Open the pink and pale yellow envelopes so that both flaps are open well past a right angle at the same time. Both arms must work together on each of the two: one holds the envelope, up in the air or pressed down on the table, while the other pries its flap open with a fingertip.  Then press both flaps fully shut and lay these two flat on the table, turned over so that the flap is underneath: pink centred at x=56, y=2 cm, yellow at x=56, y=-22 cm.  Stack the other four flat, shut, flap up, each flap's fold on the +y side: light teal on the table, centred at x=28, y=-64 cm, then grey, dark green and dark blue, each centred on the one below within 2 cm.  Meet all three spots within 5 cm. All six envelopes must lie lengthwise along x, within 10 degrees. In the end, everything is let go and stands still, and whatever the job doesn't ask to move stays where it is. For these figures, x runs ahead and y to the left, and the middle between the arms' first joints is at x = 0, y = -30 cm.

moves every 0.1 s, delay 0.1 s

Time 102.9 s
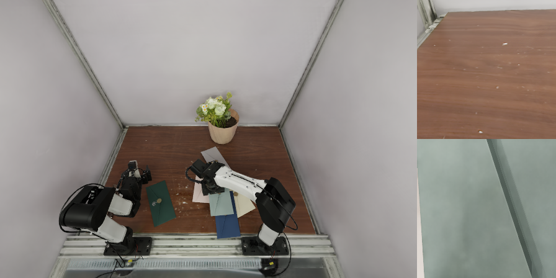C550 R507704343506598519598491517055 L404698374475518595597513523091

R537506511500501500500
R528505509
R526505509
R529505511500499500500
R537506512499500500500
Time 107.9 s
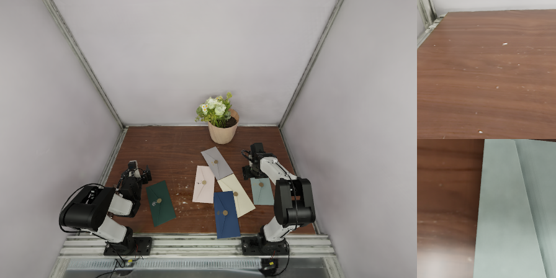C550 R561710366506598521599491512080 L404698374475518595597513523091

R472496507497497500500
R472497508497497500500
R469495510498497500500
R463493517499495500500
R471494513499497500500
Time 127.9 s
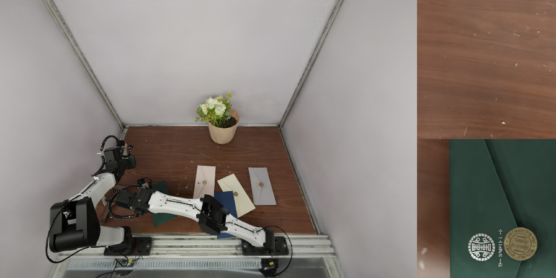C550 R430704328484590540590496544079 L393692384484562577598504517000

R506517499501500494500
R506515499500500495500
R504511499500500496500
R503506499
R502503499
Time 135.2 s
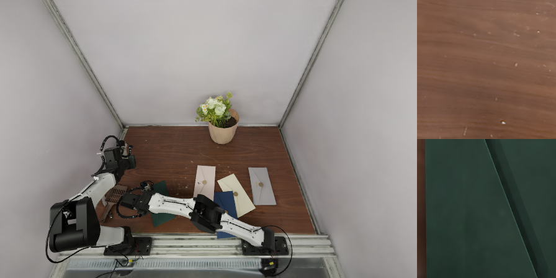C550 R428720333487591540590494544055 L393692384484562577598504517000

R518460497
R531455499500502498500
R541452502
R540450504501503503500
R533450511503504508500
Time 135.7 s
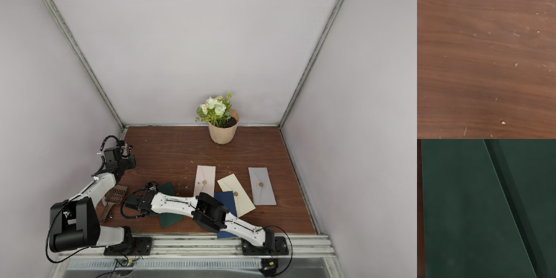C550 R442719331499593537588484544055 L393692384484562577598504517000

R527453515504505511500
R528458515505505511500
R516459514505504512500
R515460514505504513500
R518460514506504513500
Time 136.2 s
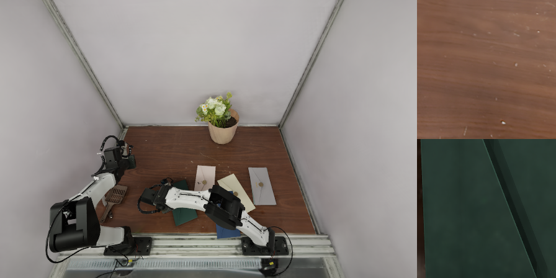C550 R457716334502593537591483539055 L393692384484562577598504517000

R528462514505504511500
R518461514505503511500
R517461515506503512500
R520464514506503511500
R530467514506503510500
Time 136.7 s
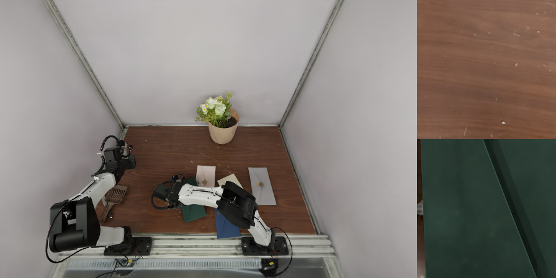C550 R470714336502593537593484534055 L393692384484562577598504517000

R521466514506503510500
R520466515506502510500
R521468514506502510500
R531470514506503509500
R523470514506503509500
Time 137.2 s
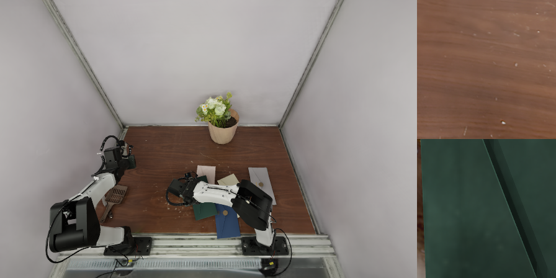C550 R485712339504593537594485529055 L393692384484562577598504517000

R521470514506502509500
R522471514506502509500
R531473514506502508500
R524473514506502508500
R523473514507502508500
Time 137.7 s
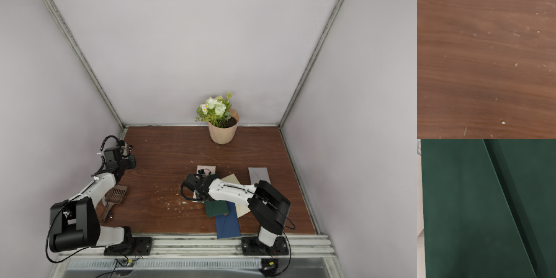C550 R501711342505593537596485523055 L393692384484562577598504517000

R524474514507501507500
R532476514507502507500
R524475514507502507500
R524476514507501507500
R526477514507501506500
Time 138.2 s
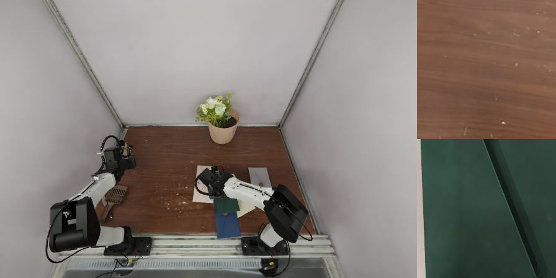C550 R515709345506593537597486518055 L393692384484562577598504517000

R533478514507501506500
R525477514508501505500
R524477514508500505500
R527478514508500505500
R535479515508501505500
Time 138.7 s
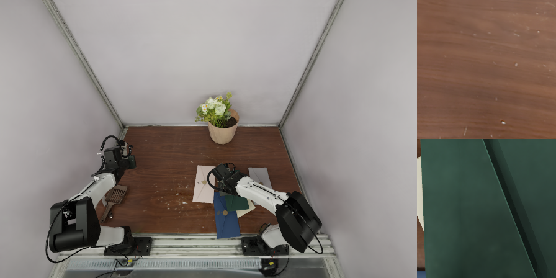C550 R528708347507593536598487514055 L393692384484562577598504517000

R526479514508501505500
R524479514508499504500
R527480515508499504500
R535480516509500504500
R527479515509500503500
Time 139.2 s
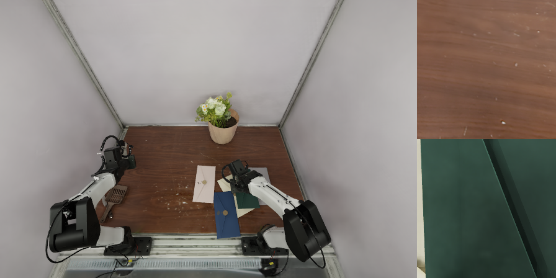C550 R544708350508594534599488508055 L393692384484562577598504517000

R524479515510498503500
R527480516509498502500
R524480515510498502500
R527480516510498502500
R528480517510497502500
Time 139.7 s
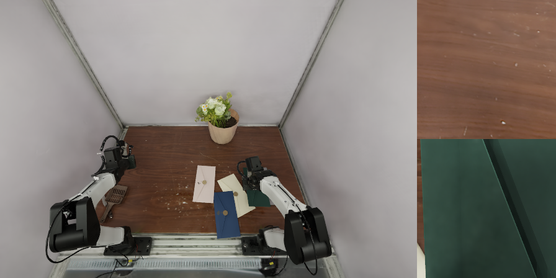C550 R558707352509594533599490503055 L393692384484562577598504517000

R529486518510498501500
R527492518510498500500
R513492516510496500500
R505498514510495500500
R501498514510496500500
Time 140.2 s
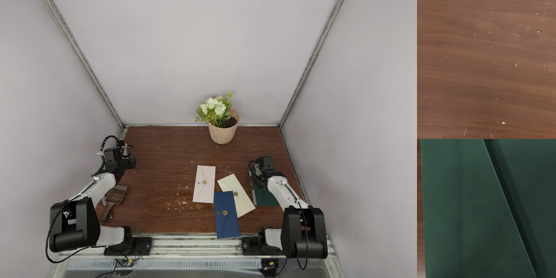C550 R568710353508594533600491502055 L393692384484562577598504517000

R500499514510497500500
R501497515510499500500
R501494516511499500500
R501492516511499499500
R501490516511499499500
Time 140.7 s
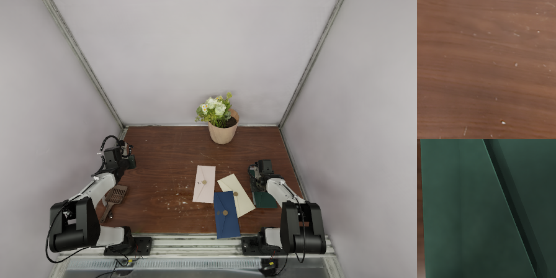C550 R568716353507594533600491504055 L393692384484562577598504517000

R501490515510500499500
R500492513509500500500
R500494511508500500500
R500494510508500500500
R500492509507499500500
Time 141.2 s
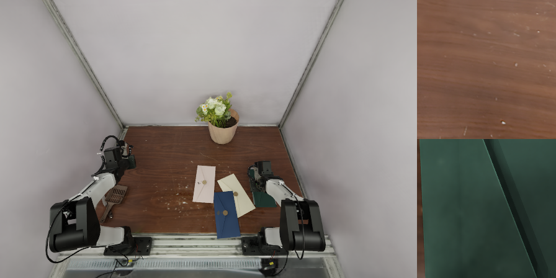C550 R568718355507593536600491504055 L393692384484562577598504517000

R500490509507500500500
R500488509507500500500
R500488509507500500500
R500488509507500500500
R500488509507500500500
R500488509507500500500
R500489509506500500500
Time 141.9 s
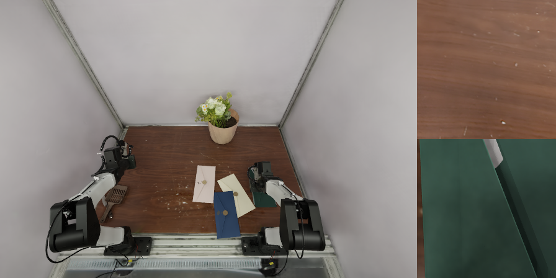C550 R568718355507593537600491504055 L393692384484562577598504517000

R501490508505500500500
R501494505
R501496503
R501497502
R501498501
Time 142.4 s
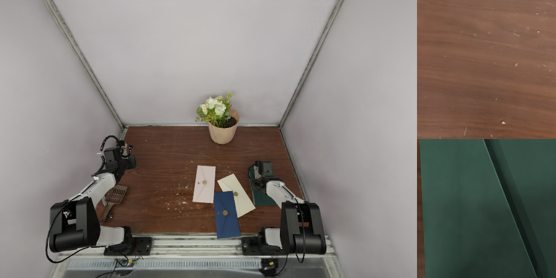C550 R568716356507591541600491503055 L393692384484562577598504517000

R500498501
hold
hold
hold
R500499501500500500525
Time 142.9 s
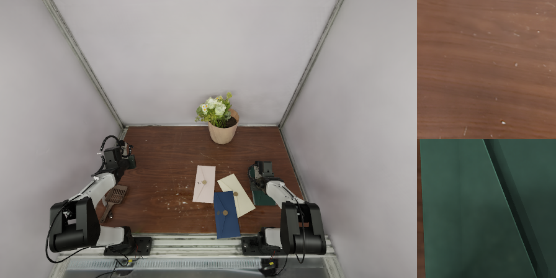C550 R568716357507591542600491503055 L393692384484562577598504517000

R500499501500500500525
R500488500500500500515
R500478500
R490471492498499500500
R480471482496499500500
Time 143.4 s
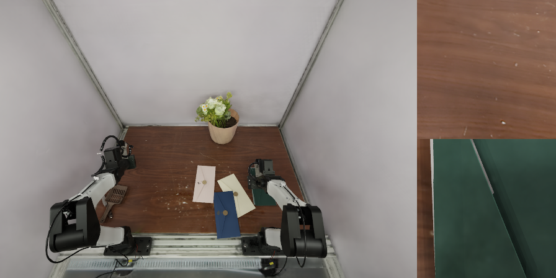C550 R568711358507590544600491503079 L393692384484562577598504517000

R470486468491499500500
R467500461489501500500
R469509459488503499500
R481510467490505499500
R482509468490506498500
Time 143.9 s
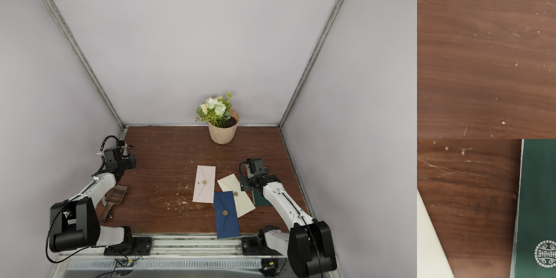C550 R553703351502591541599492511079 L393692384484562577598504517000

R480509467491506498500
R474508464491505497500
R482506472493506498500
R484505473493507497500
R482503474494507497500
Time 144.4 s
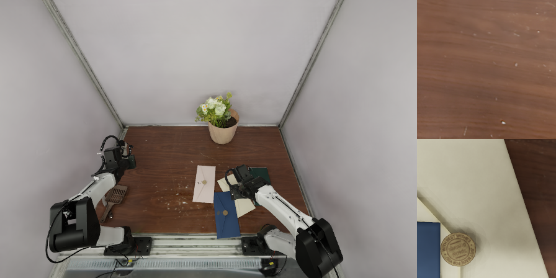C550 R542705341502594533599494513079 L393692384484562577598504517000

R474503471494505497500
R482504476494506497500
R484505476494507496500
R482505475494507496500
R477505472494505496500
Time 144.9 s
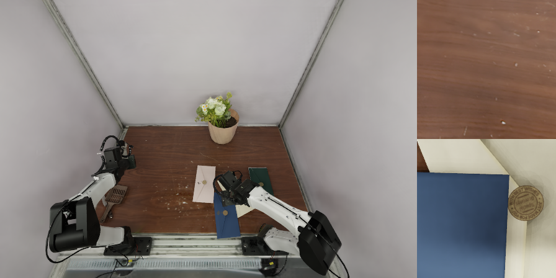C550 R530705332501596528599495514079 L393692384484562577598504517000

R484505477495506496500
R488504480495507496500
R491504482496506496500
R491504483496505496500
R493505484496504496500
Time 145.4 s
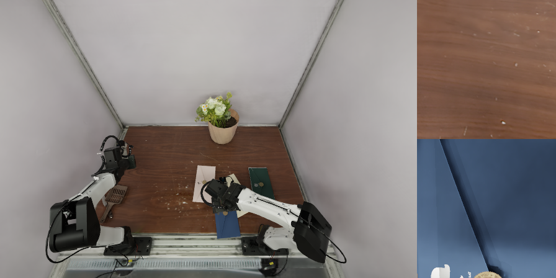C550 R520705324501597524599496514079 L393692384484562577598504517000

R496505487496504496500
R498505488496503496500
R500505489497503495500
R500505490497503495500
R500505490497502495500
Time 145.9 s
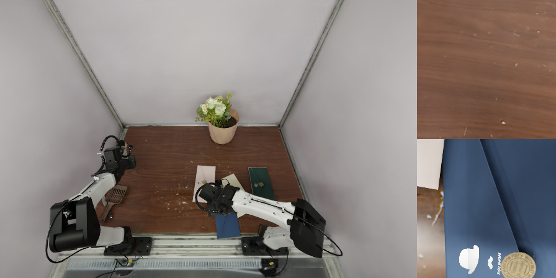C550 R515705321501598522599496513079 L393692384484562577598504517000

R500505491497502496500
R502504492497502496500
R504505493497502495500
R506505495498502495500
R507505495498502495500
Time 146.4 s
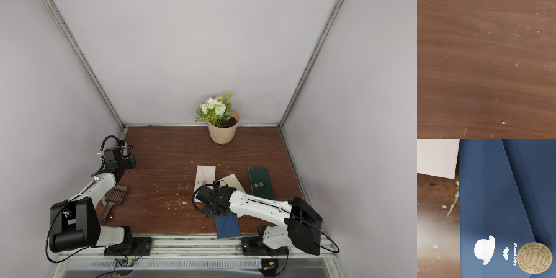C550 R513705319501598520599496513079 L393692384484562577598504517000

R508505495498502495500
R508505495498501495500
R507504496499501496500
R505503498499501497500
R504502499
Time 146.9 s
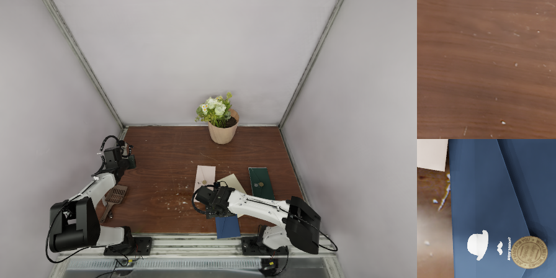C550 R514706318504598519599494512079 L393692384484562577598504517000

R503502500
hold
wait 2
R503511503
R505520505
R505521505
